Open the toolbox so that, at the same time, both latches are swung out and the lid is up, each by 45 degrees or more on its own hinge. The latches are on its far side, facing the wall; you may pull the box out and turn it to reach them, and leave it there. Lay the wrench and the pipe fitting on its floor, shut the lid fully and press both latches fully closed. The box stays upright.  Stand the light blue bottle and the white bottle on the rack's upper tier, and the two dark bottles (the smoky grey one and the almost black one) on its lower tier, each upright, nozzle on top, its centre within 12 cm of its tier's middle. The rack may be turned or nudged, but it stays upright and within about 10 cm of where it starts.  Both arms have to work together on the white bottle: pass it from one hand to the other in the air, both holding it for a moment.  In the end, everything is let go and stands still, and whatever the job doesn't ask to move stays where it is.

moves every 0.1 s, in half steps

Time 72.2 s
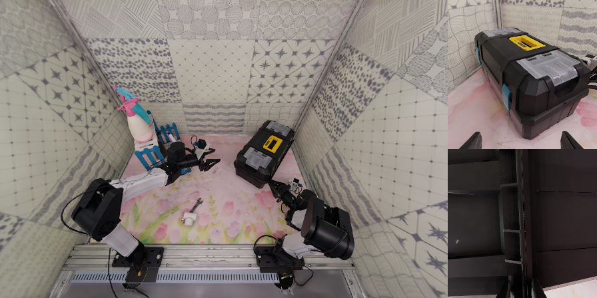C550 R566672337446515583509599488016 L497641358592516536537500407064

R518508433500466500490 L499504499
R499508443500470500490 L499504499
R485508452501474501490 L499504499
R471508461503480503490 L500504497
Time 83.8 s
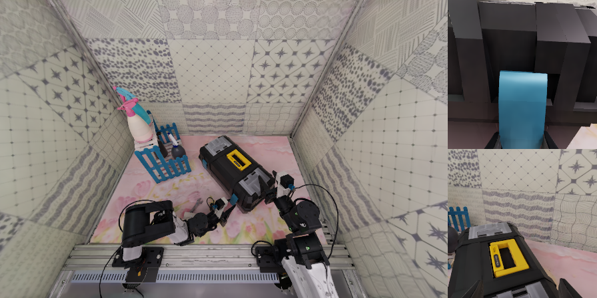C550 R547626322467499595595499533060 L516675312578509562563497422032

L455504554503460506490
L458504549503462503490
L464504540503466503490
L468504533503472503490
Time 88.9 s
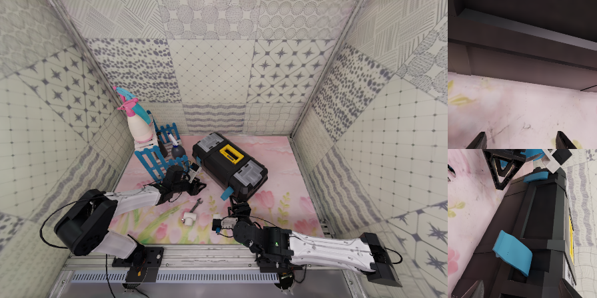C550 R511658305461536585508410542060 L475682342568558545567473431056

R491544492546514453500 L456454563570504460500
R497520497538516475500 L445446553575500467500
R504502501530516493500 L438440546577498472500
R510492507521514501500 L438438535575496478500
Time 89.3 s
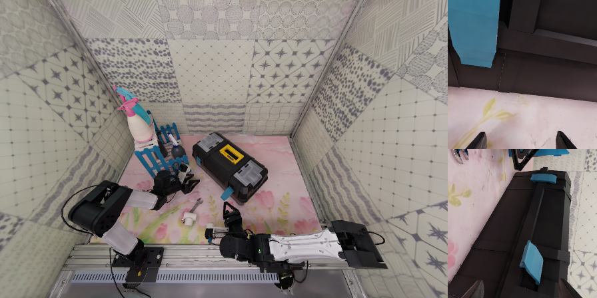C550 R508664303468530590492405528060 L467683349573537557567480428056

R516496507514512503500 L441436526570494482500
R518502507510510498500 L456436516559496488500
R518506504507508496500 L468440507549498492500
R518510504506506494500 L482448502535500495500
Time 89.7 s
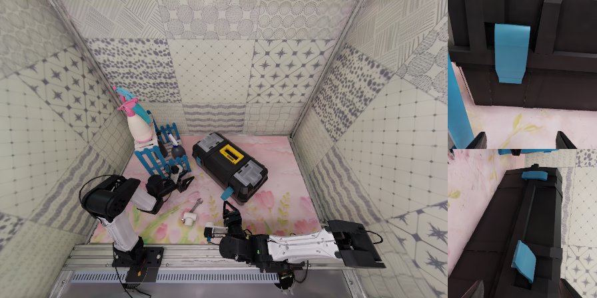C550 R507662304470524592496403524060 L459677353573516567568495427056

R518510501504506493500 L489466497523500497500
R516510501503504494500 L491482494514500500500
R510506501 L491492494508498500500
R507506501 L490498493
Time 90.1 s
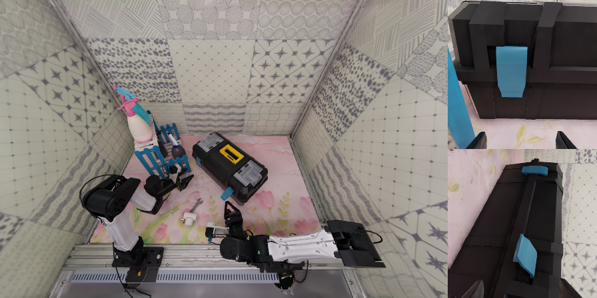C550 R509663304472523593494403523060 L459674353573510567568499427056

R504504501 L490500493
L491500497
L494498500
hold
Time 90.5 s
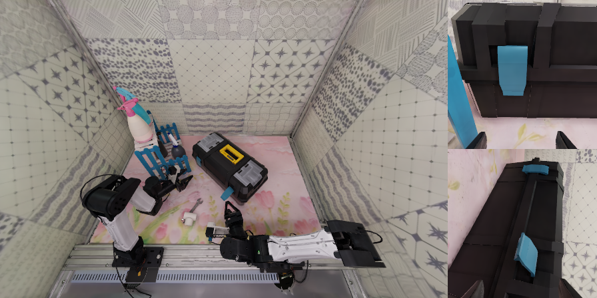C550 R509663304472523593494403523060 L458674353573509568568500427056

hold
hold
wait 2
R497500506
R497500511
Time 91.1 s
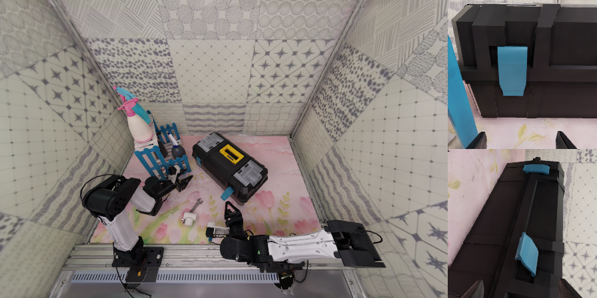C550 R510663304473524593493403523060 L458674353573509568568500427056

R490500527
R484498543
R475498551500494503500
R465496553501490504500
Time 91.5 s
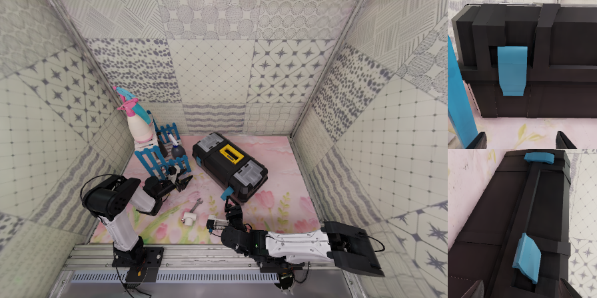C550 R511665312478525594492403523060 L458674353573509568568500427056

R460494550502488507500
R457492547502488507500
R458478537503486511480
R458464526503486514480
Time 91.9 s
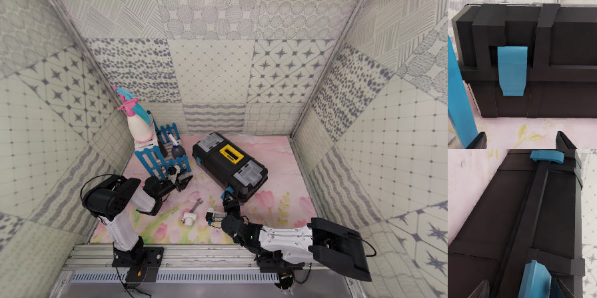C550 R509668319477526594489404525046 L458674353573509568568500427056

R461450515503486523490
R463446506503486528500
R470454502503486531480
R476460502502486535480
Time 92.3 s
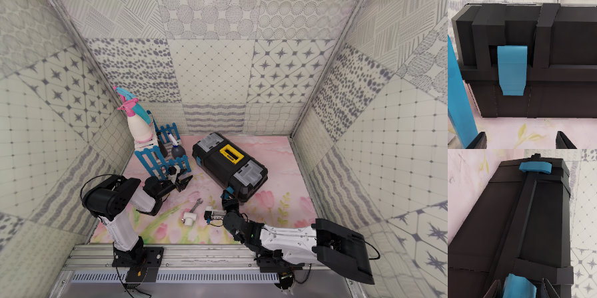C550 R506665319471525592494403525027 L458674353573509568568500427056

R480470500502488533489
R484464502503490534500
R486466503505494530479
R486466503503494525479
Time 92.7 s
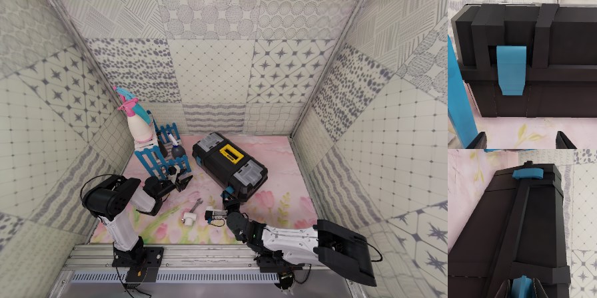C550 R506662320467521592505403523016 L458674353573509568568500427056

R487478502502496516484
R486498497499492504488
R487498499500492503488
R487498499500492503488
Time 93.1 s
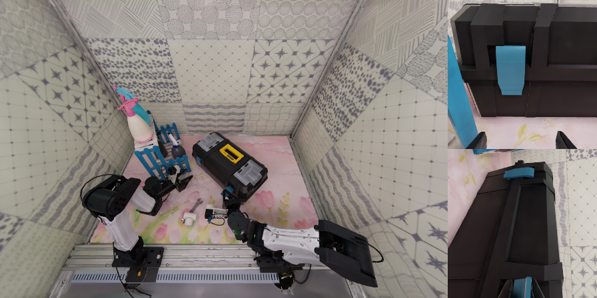C550 R506661320467519593508403523013 L458674353573509568568500427056

R487498499500492503490
R486498497499492501490
R491498494499492501490
R497500494499492501490
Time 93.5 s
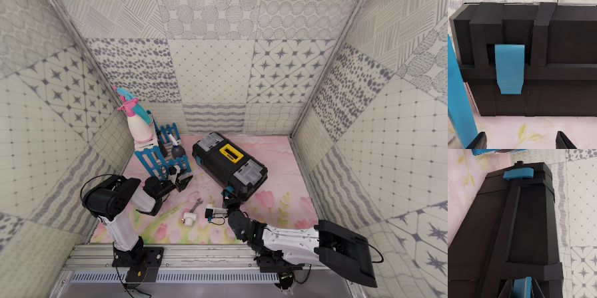C550 R506661320467519592509403523013 L458674353573509568568500427056

R510500490500490500490
R521500487500490500490
R531500483500490500490
R538500484499492499490
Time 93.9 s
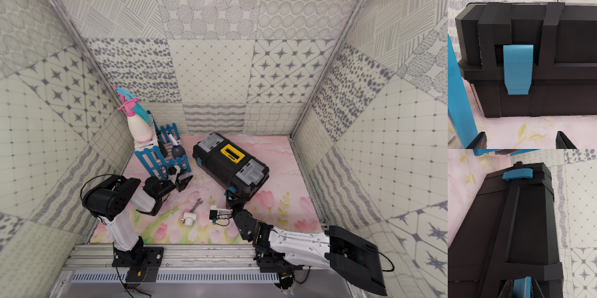C550 R510661319462518591509403523013 L458674353573509568568500427056

R537500485
R532500487
R521504493
R514504497
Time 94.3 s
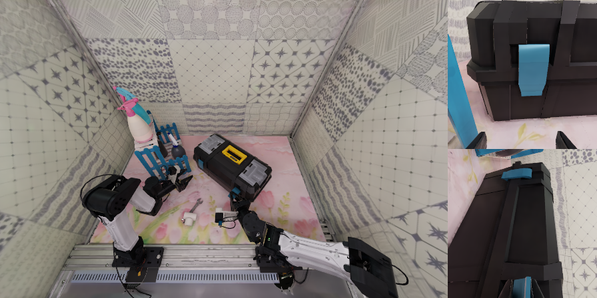C550 R514660317459518590509403524013 L458674353573509568568500427056

R508506500499502496514
R506506500499502496512
R507504501500504497510
R513496504501508499500
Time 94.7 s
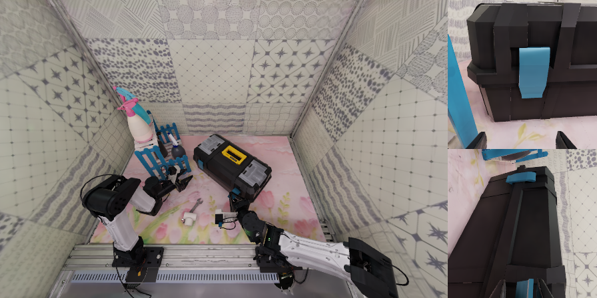C550 R513661316457520588507404525024 L458674353573509568568500427056

R513496504503508500500
R513496504503508500500
R510496504501506499500
R506498503
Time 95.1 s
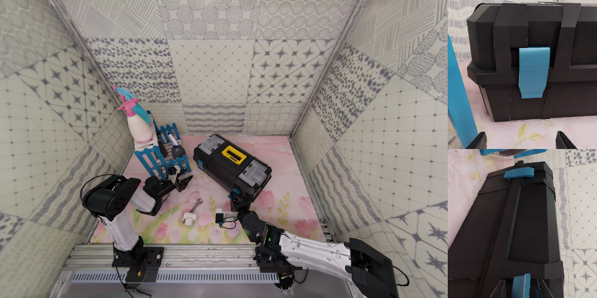C550 R514661317459519589507403524024 L458674353573509568568500427056

hold
hold
hold
hold
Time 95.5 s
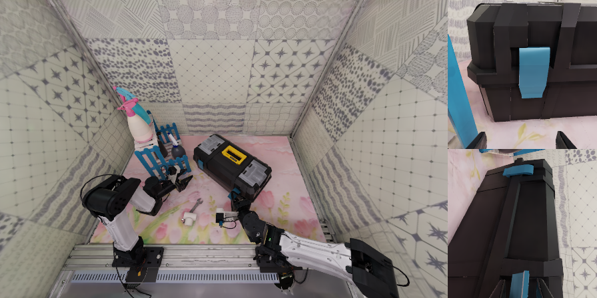C550 R515661317460519590507403524024 L458674353573509568568500427056

hold
L507500504
L517500508500498500500
L540502519500492500500
L561502532501486499500
L570498540501484499500
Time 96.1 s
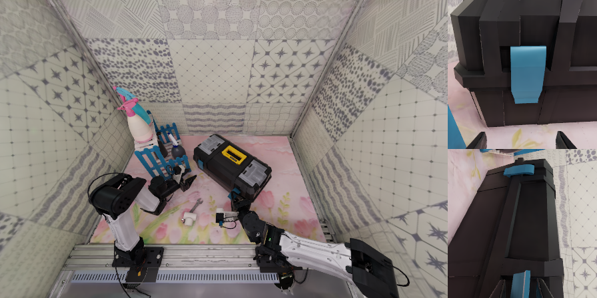C550 R515661317460520590507403524024 L464676355571511570570500429056

L559498546503482497500
L539494549503484497500
L527496546501488499500
L522496538500492497500
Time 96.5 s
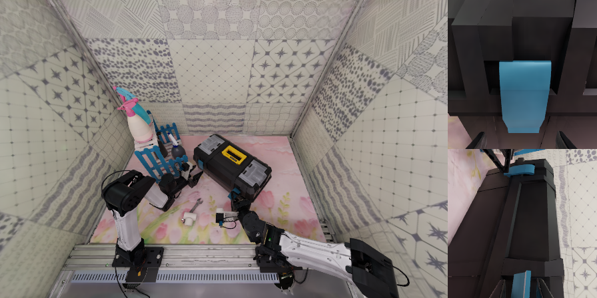C550 R515661317460520590507403524024 L471676361567510574574501433056

L522494529
L523498520
L523496517
L523496514
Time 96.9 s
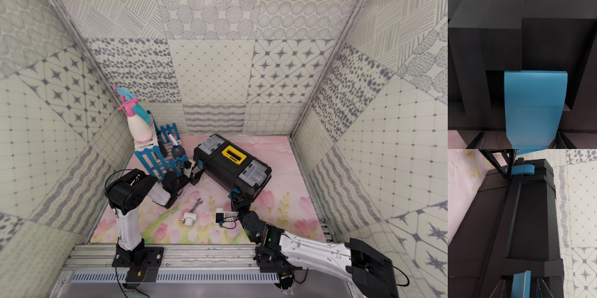C550 R515661317460520590507403524024 L472677364565510575575500434056

L521494512
L519494510
L517494508
L517494505
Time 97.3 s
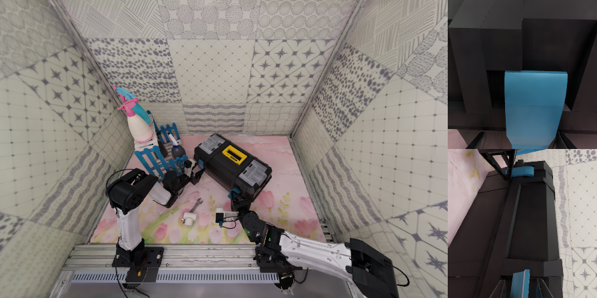C550 R515661317460520590507403524024 L473677365565510575576500434056

L517494505
L517494505
L516494504
L513494501
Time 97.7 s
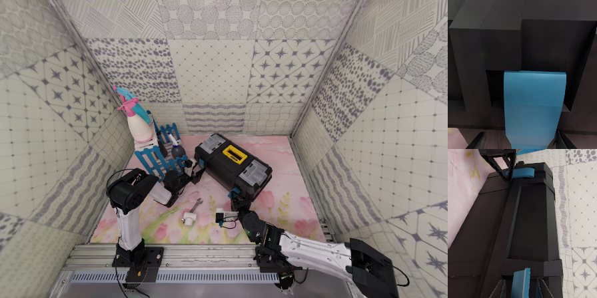C550 R515661317460520590507403524024 L473677366565510576576500435056

L511494500
L508496500501502499460
L507496498501502499460
L501496501503500500463
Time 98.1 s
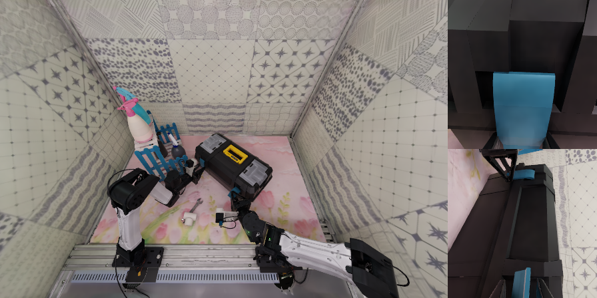C550 R515661317460520590507403524024 L475677366566510575575500434034

L496496501501500501467
L497496500501500501467
L497496500500500500467
L497496503
L497498503
L493496499496500504490
L491496494492500509490
L486496486479500519490
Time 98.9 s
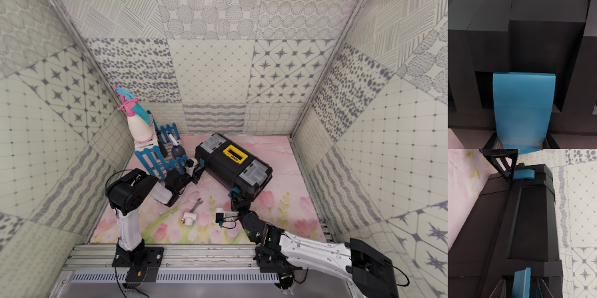C550 R515661317460520590507403524024 L475677365565513575575500434034

L478496476471500527490
L473494468461500534490
L471494464458500537490
L473492465457502539490
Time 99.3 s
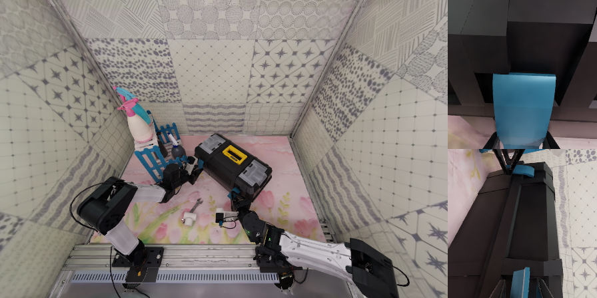C550 R515661317460520590507403524024 L472676362560538570576500435034

L474492466455502537490
L474490466454502539490
L474488466452502540490
L473486465451500539490
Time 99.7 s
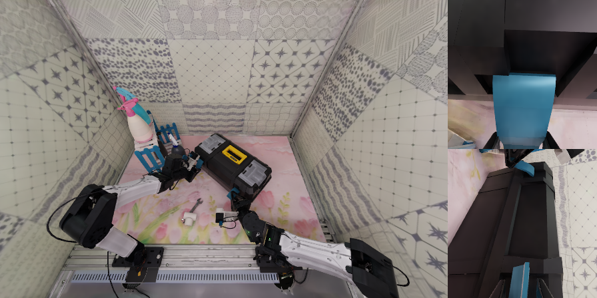C550 R515661317460520590507403524024 L469674360550563558575501434034

L473486465451500539490
L474486464451498539490
L476488465450498540490
L478490468452498537490
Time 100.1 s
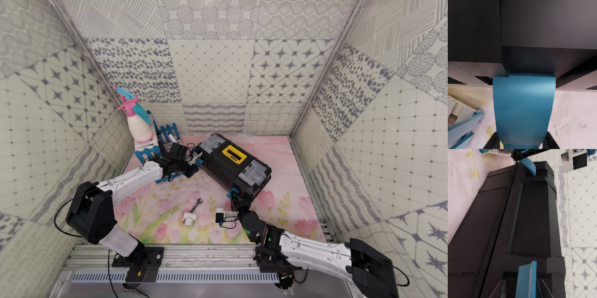C550 R515661317460520590507403524024 L466670357535584542575502434034

L480492469455498534490
L483496472465498524490
L483502475472498517490
L487504476480498509490
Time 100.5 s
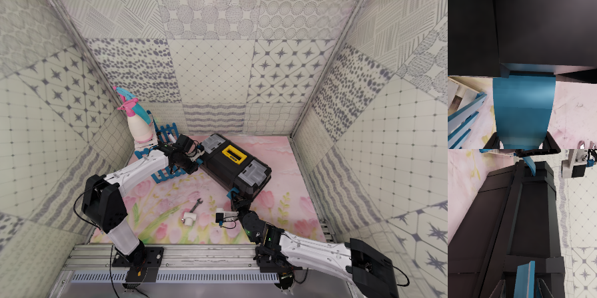C550 R515661317460520590507403524024 L465668356524592530575502434034

L488506478484498504490
L490506479489498503523
L490506479489498503523
L490506479490498502521
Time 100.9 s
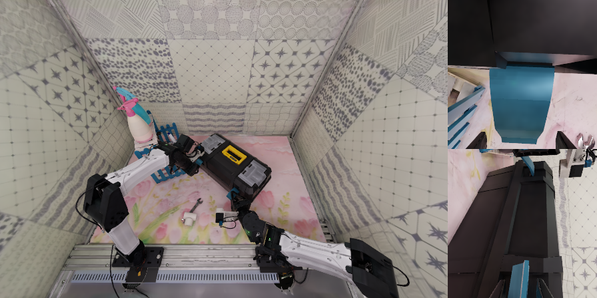C550 R515661317460520590507403524024 L464669354522594526575501434056

L496502487494498500500
hold
hold
hold
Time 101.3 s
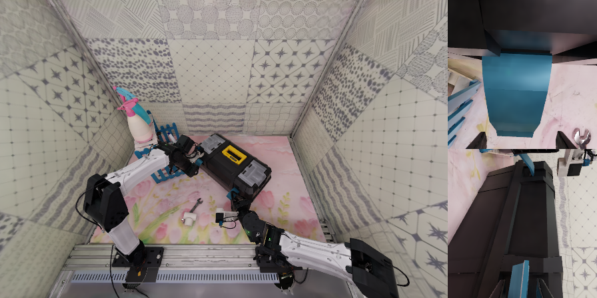C550 R515661317460520590507403524024 L464669353522595524575500434056

L500496503
L496488496
L489478489
L480466461503494503500
L471454432504488507500
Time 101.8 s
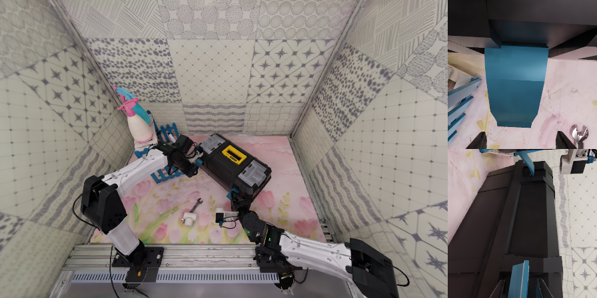C550 R515661317460520590507403524024 L463667351522594525576500435056

L475476391507468518532
L487502364509450528532
L493530350515440531517
L486540357523432528500
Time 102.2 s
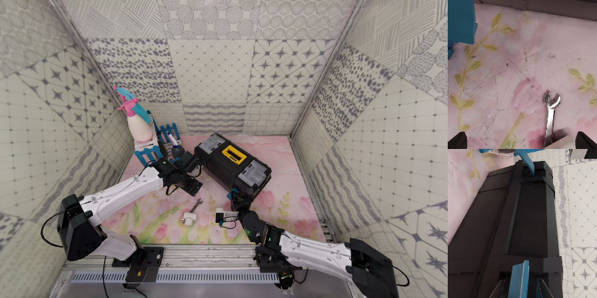C550 R515661317460520590507403524024 L465666327508595530584510447088

L472538372536430515500
L469528383545430502500
L468524393549436484500
L472522400552442472500
